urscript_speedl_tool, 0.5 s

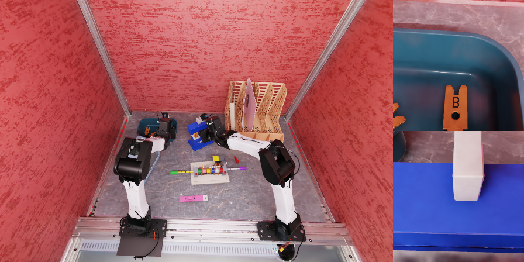R 54 760 613, -39 63 67, 87 1 50, 38. L -157 783 649, -6 57 82, 100 1 7, 35. Camera 872, 2 77 63, 100 -2 0

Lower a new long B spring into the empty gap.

speedl(in_tool([0.000, 0.000, 0.000, -0.01, 0.00, 0.01]), a=5) # right
rq_move(200) # right
speedl(in_tool([0.002, 0.001, 0.001, 0.00, 0.01, 0.00]), a=5) # left
rq_move(153) # left
